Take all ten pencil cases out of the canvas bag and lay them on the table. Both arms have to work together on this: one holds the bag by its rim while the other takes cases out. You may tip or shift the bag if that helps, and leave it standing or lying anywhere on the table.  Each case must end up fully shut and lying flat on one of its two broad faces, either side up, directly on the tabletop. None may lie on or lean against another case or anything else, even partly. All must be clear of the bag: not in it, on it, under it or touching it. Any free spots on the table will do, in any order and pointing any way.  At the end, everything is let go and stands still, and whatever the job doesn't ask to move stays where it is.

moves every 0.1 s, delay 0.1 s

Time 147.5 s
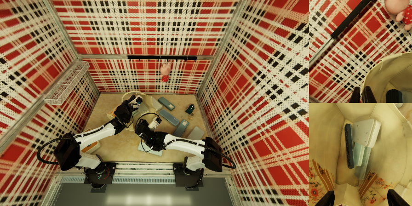C551 R484672343471547584552581473063 L466642381514493599571571495005

L507508499498502501496
L506508499498502501496
L506507499498502501496
L506508499498502501496
R493504512501498500500 L507508499498503501496
R486508525503496501500 L506507499498502501496
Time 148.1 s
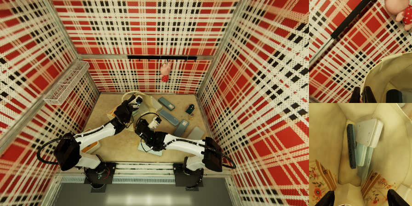C551 R484671344471545584551582474063 L466642381514493599571571495005

R478513534504494502500 L506508499498502501496
R480513528503494501500 L506507499498502501496
R477512527503491502491 L506508499498502501496
R476510529504489504491 L506508499498502501496
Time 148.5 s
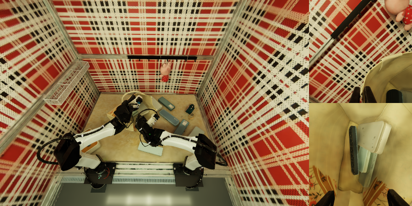C551 R480675353469543585551583477062 L466642381514493599571571495005

R474511536505488505495 L506507498498502501496
R479510528504490504500 L506508499498502501496
R473509524507488504494 L507508499498502501496
R468508523509487504494 L506508499498502501496
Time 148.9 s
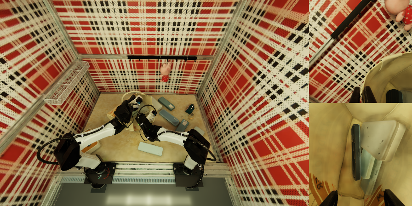C551 R476680363464540584551584483054 L466642381514493599571571495005

R464513528512486504500 L506508499498502501496
R472510523509489504500 L506507499498502501496
R471506521511489505500 L506508499498502501496
R466502520513488506500 L506508499498502501496
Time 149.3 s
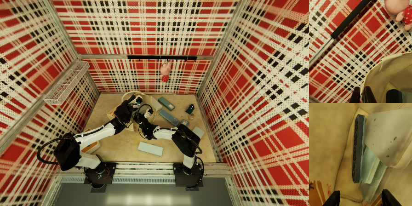C551 R468687370456534583553585493050 L466642381514493599571571495005

R461506524515488506500 L506508499498502501496
R470508518512490504500 L507508499498502501496
R472509518510492504500 L506507499498502501496
R471504519510493505500 L506507499498502501496
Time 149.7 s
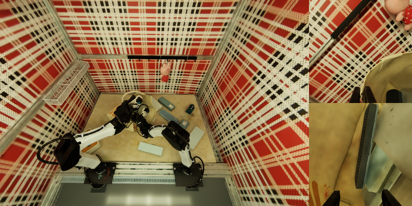C551 R459693377448525582551586506050 L466642381514493599571571495005

R468504522510494506500 L507507499498503501496
R474510519507495504500 L506508499498502501496
R481511516503497503500 L507507498498502501496
R485507515499499504500 L506507499498502501496
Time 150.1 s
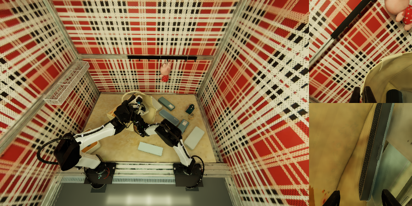C551 R451695383445517582548587514050 L466642381514493599571571495005

R488503515498501504500 L506508499498502501496
R491506513496501504500 L507507498498503501496
R494514511494502502500 L507508499498503501496
R496521510493502501500 L506508499498502501496
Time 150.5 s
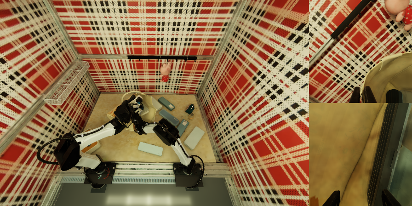C551 R446692387445513582543589515050 L466642381514493599571571495005

R497523510492502500500 L507507498498502501496
R497522510493502500500 L506508499498502501496
R498520510493502500500 L506507499498502501496
R499518507494501500500 L506508499498502501496
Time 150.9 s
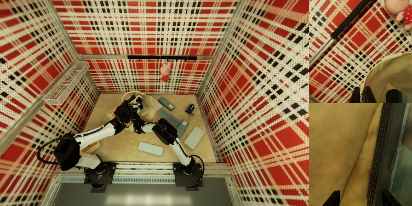C551 R445694389446515583542590511050 L466642381514493599571571495005

R501518505495501500500 L506507499498502501496
R502517503495500499500 L506508499498502501496
R501516503496500499500 L506507499498502501496
R501516503496500499500 L506508499498502501496
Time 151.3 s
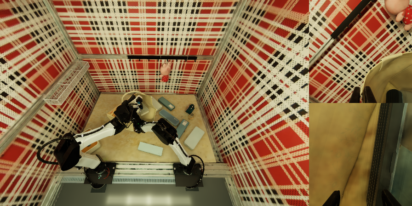C551 R444695390447516583542590509050 L466642381514493599571571495005

R501515503497500499500 L506507499498502501496
R501513503497500499500 L506508499498502501496
R500510501 L506508499498502501496
R499504500 L507508499498502501496
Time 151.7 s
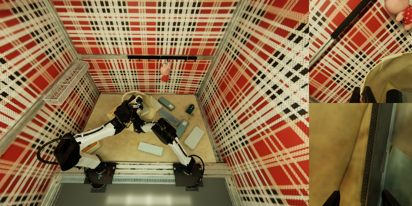C551 R445698391448519583543590507050 L466642381514493599571571495005

R498499499 L506508499498502501496
R498497499 L506508499498502501496
R498498499 L506507499498502501496
R499498499 L507508499498502501496
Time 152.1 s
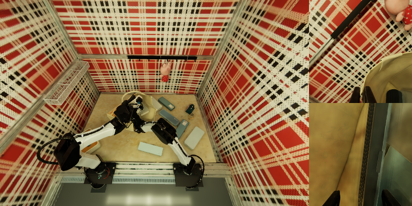C551 R445699391448519583543590506050 L466642381514493599571571495005

R499498499 L506507499498502501496
L506508499498502501496
L506507499498502501496
R500501500496503502500 L506508499498502501496
R500503500492506503500 L506507499498502501496
R501505502489508504500 L506507499498502501496
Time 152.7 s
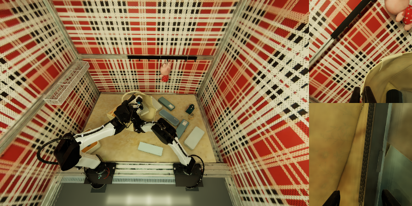C551 R445699391448520583542591504050 L466642381514493599571571495005

R503507502487510504500 L506508499498502501496
R502508504490508503500 L506508499498502501496
R500509507493506501500 L506508498498502501496
R498509509496504499500 L507508498498503501496
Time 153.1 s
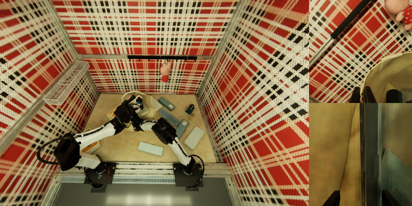C551 R445698393453525585537593493050 L466642381514493599571571495005

R498511512497503498500 L506508499498502501496
R497511513 L507508499498503501496
R497510513 L507508498498503501496
R498508514 L507508498498503501496
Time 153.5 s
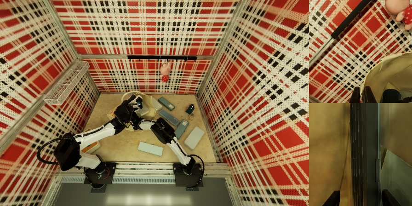C551 R443699396455527585537592491050 L466642382514493599571571495005

R499509515 L507508498498503501496
R500510511 L507508498498503501496
R501510505 L507508498498503501496
R503512501498500498485 L507508498498503501496
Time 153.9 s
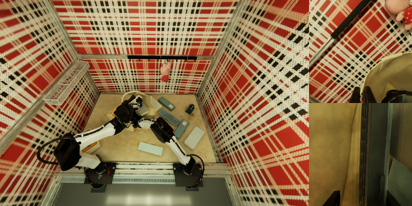C551 R442699400455526585536593491050 L466642381514493599571571495005

R503513500498500498485 L507507498498503501496
R503513500499500498480 L507508498498503501496
R504513500499500498487 L507508498498503501496
R504512500499500498470 L507507498498503501496
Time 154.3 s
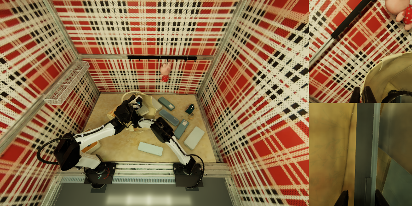C551 R442700400455527585537593491026 L466642381514493599571571495005

R504510501499500498476 L507508498498503501496
R504510500499500498482 L507508498498503501496
R505510501499501498482 L507508498498503501496
R505510501499501498482 L507508498498503501496
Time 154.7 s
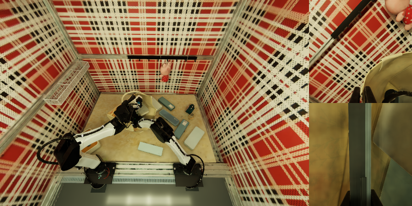C551 R441700400454527585537593491019 L466642382514493599571571495005

R505506490504496498490 L507508498498503501496
R505501479510491497490 L507508498498503501496
R510495467513488496490 L507508498498503501496
R513487460513487494490 L508507498498503501496
R512486464511489494490 L507508498498503501496
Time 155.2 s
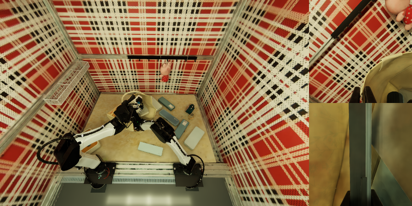C551 R445702395449521583537593500019 L466642382514493599571571495005

R517484467509492495490 L506507499
R521483466507494494490 L506508499
R526483463506495493490 L505508499
R528480464505497493490 L505507499
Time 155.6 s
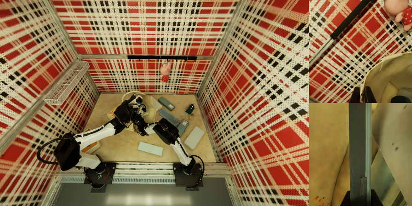C551 R452700385443517580540591509019 L466642381515493599571571495005

R528478466504499494490 L505508499
R529476467504500494490 L505507499
R528467469505502496490 L505507499
R527459470506503498490 L505507499
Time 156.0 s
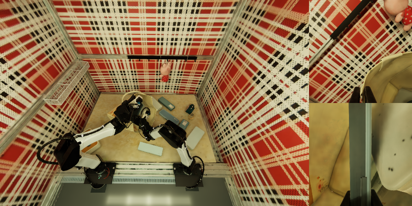C551 R462700374443522579548587510019 L466642381515493599571571495005

R525457473507503499490 L505508499
R517463481506503500490 L505507499
R515469484505503500490 L505507499
R514474485504503500490 L505508499
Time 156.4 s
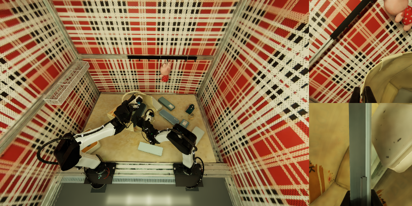C551 R470692367445521581550586512019 L466642381515493599571571495005

R515478483503502499490 L505507499
R513476485504502500490 L505507499
R510475488504502500490 L505508499
R508478490504502500490 L505507499
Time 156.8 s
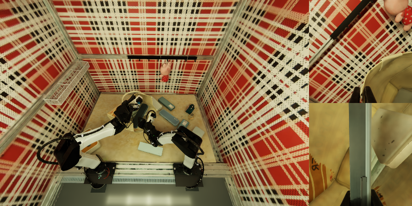C551 R474689363447522582552585511019 L466642381515493599571571495005

R507480490504502500490 L505508499
R507481490504501501490 L505507499
R508481490503501501490 L505507499
R507479491503501501490 L505508499
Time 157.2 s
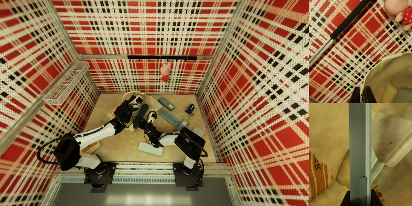C551 R476688361448522583553584511019 L466642381515493599571571495005

R505479493503501501490 L505507499
R502482494504501502490 L505507499
R502485495503501501490 L505508499
R501487495503500501490 L505508499
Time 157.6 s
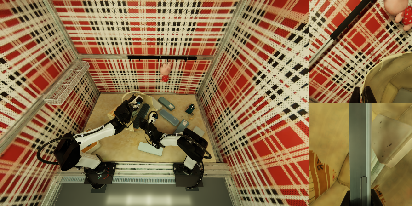C551 R477686360449522583553584511019 L466642381515493599571571495005

R501485495503500502490 L505508499
R500485495503500502490 L505508499
R500486496503500502490 L505508499
R500490498 L505508499
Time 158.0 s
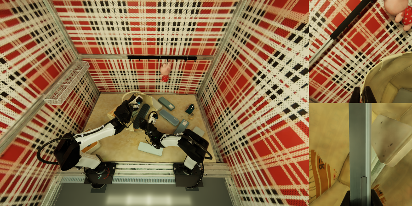C551 R477684359448520583553584512019 L466642381515493599571571495005

R501495500 L505507499
L505507499
L505507499
L505507499
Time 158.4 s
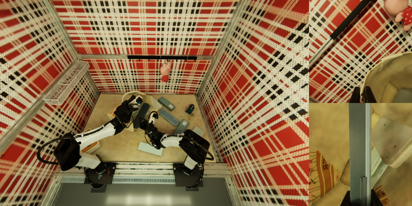C551 R477683359449519584552584513019 L466642381515493599571571495005

L505508499
R510495490500501500490 L505507499
R520492479 L505507499
R529489471500502499490 L505507499
R521492480 L505508499
R524504485495505498490 L505507499
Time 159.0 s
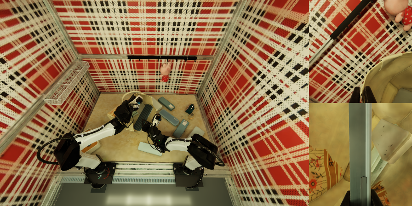C551 R483678352448517584551585515019 L466642381515493599571571495005

R529518487491506496490 L505507499
R537526482488507496490 L505507499
R539531488486509497490 L505508499
R537535495484511499490 L505507499
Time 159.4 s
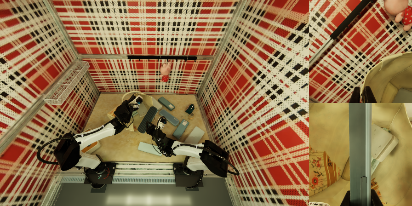C551 R493679347452520586552585509019 L466642381515493599571571495005

R534541501482511498490 L505508499
R533548503480511497490 L505508499
R533550504479511498490 L505507499
R526545502481509499490 L505507499
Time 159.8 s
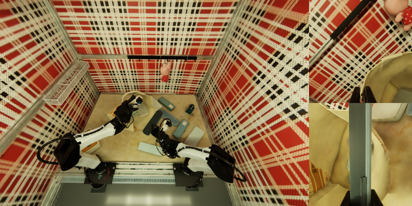C551 R502687346461532586552585492019 L466642381515493599571571495005

R522548499478508499490 L505507499
R519549498476508499490 L505507499
R513541498480506499490 L505508499
R511542497481505499490 L505507499
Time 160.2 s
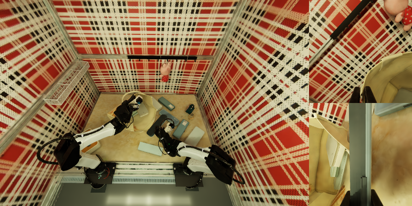C551 R510699347469547583551581473019 L466642381515493599571571495005

R508540497482505499490 L505508499
R507541498485504500490 L505507499
R506542498487504499490 L505508499
R503529498491503501490 L505508499
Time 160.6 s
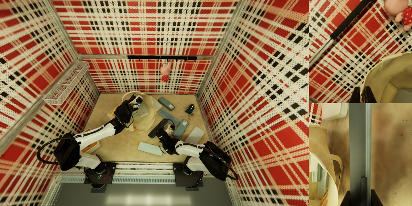C551 R512709346473559576552576460019 L466642381515493599571571495005

R501517499495502502490 L505508499
R500506501498502503514 L505508499
R500504502498502502508 L505507499
R501505501498502501507 L505507499
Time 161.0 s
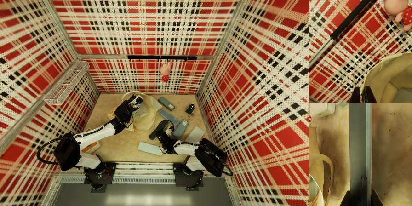C551 R512714345473562574552574457024 L466642381515493599571571495005

R502507501497502501500 L505507499
R502506500497502500500 L505507499
R502505500 L505508499
R501503500 L505507499
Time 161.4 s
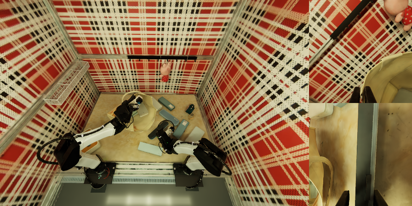C551 R513714346474562574550574455027 L466642381515493599571571495005

R507502494500497498535 L505507499
R514501489502495496535 L505508499
R514494491506489491519 L505507499
R509486496509484488500 L505508499
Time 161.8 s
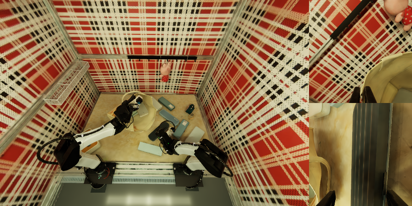C551 R515715344473563573551574456061 L466642381515493599571571495005

R502482502512480485500 L505507499
R500484502512478482500 L505507499
R498486501512477480500 L505507499
R497486501512477480500 L505508499
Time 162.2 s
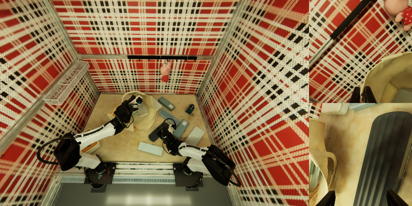C551 R516709346468557575563572472061 L466642381515493599571571495005

R495484502513477481500 L505507499
R493481503514477482500 L505507499
R490478505515476483500 L505507499
R488475506515476483500 L505508499
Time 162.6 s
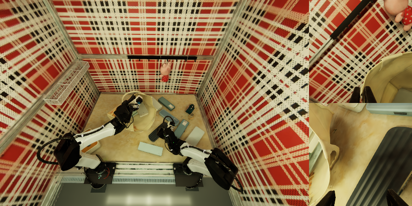C551 R516706347462555574578562493061 L466642381515493599571571495005

R486473507516476484500 L505507499
R485473507516476484500 L505508499
R486474506517476484500 L505507499
R486475506517476484500 L505507499
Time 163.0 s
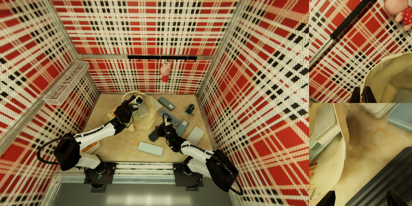C551 R514700349455552573585550517061 L466642381515493599571571495005

R486475505517476485500 L505508499
R485476505517476485500 L505507499
R485477504517476485500 L505507499
R485479504517476485500 L505508499
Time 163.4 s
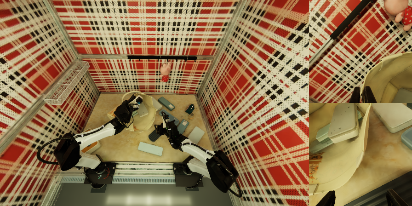C551 R511694352448548570585535540061 L466642381515493599571571495005

R486481503517476485500 L505507499
R486481502517477486500 L505507499
R486482501518477486500 L505507499
R487481501518476486500 L505507499
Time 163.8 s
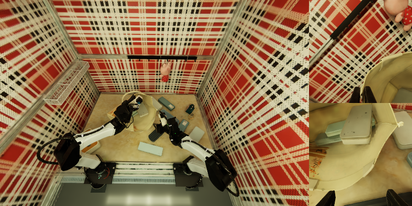C551 R508690354440546566579517560061 L466642381515493599571571495005

R488482501518476486500 L505507499
R488482501518476487500 L505508499
R488484499519476487500 L505507499
R488486498519476487500 L505507499
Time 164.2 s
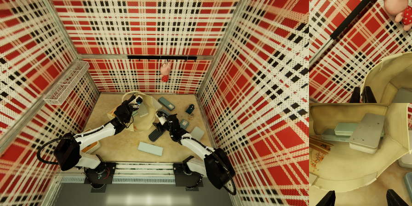C551 R506686356434544560566497575061 L466642381515493599571571495005

R489486497519476487500 L505507499
R489486498519476488500 L505508499
R490486497519476488500 L505508499
R490488497519476489500 L505507499
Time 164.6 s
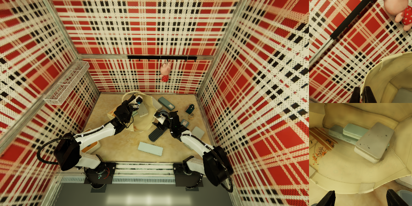C551 R504683357427543554549477584061 L466642381515493599571571495005

R490489496519476489500 L505508499
R490489495519476489500 L505507499
R491490495519476490500 L505508499
R491490495519476490500 L505507499
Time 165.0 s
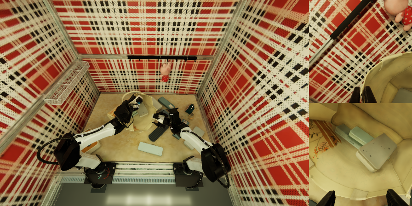C551 R502680358422543546528458586061 L466642381515493599571571495005

R492492495518476490500 L505507499
R492493494518476491500 L505508499
R493493494518476491500 L505507499
R493495494518476492500 L505507499
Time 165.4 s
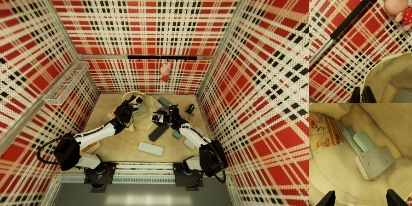C551 R501678359418543538507442581061 L466642381515493599571571495005

R494496493513481494500 L505507499
R496497492508487497500 L505507499
R497498491504491499500 L505508499
R497497492502494500500 L505507499
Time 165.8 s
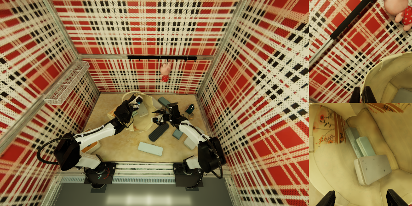C551 R500678359416544532492432573061 L466642381515493599571571495005

R498497494500495500500 L505507499
R498497494500496500500 L505508499
R498496495500497501500 L505508499
R498497497 L505508499
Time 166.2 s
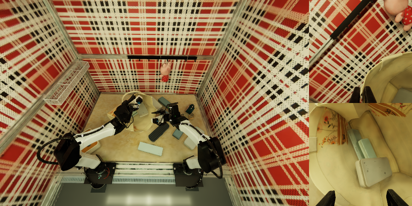C551 R500678358415544529489432572061 L466642381515493599571571495005

R499497498 L505507499
R499498499 L505508499
L505507499
L505507499
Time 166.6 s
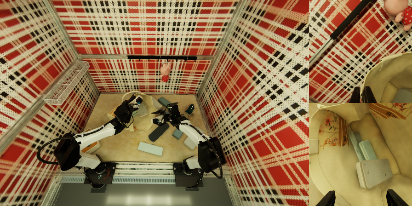C551 R499677357415544528488432572061 L466642381515493599571571495005

L505507499
L505507499
L505507499
L505508499
L505508499
L505508499
L505508499
R495497515505505497500 L505507499
R489496529511509494500 L505507499
R490497528510509494500 L505507499
R488500534510511493500 L505507499
R488502539511513491500 L505507499
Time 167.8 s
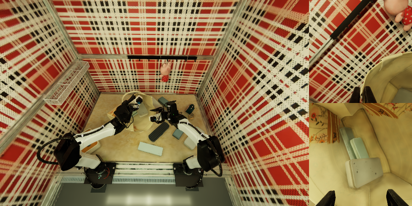C551 R497674362418544536489426566061 L466642381515493599571571495005

R489502536510512492500 L505508499
R485513532509512491500 L505508499
R482525529507512490500 L505507499
R480530527505512490500 L505508499
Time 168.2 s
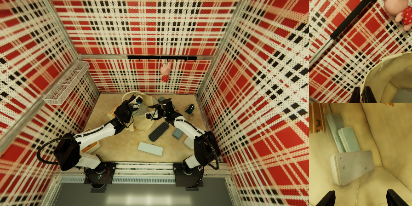C551 R492674371425546547489421561061 L466642381515493599571571495005

R480536522503512490500 L505507499
R483536518503512491500 L505507499
R483535515502511492500 L505508499
R488527513502509494500 L505508499
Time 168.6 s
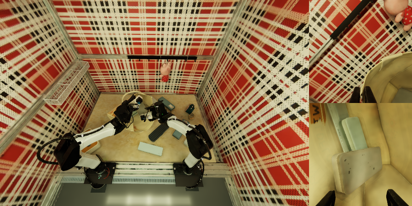C551 R485685375433553552485422561061 L466642381515493599571571495005

R491523512502510495500 L505507499
R492519511503510496500 L505508499
R491518509503509496500 L505508499
R491519508503508496500 L505508499
